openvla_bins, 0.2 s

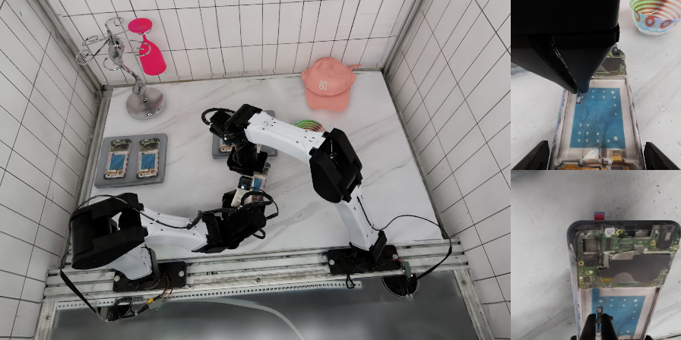R -19 15 914, 4 54 84, 96 21 -18, 3. L -20 79 899, 24 -49 83, 96 24 -14, 73. Camera 901, -1 -48 -88

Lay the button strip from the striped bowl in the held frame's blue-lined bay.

127 129 132 127 129 128 0 128 128 128 128 128 128 87
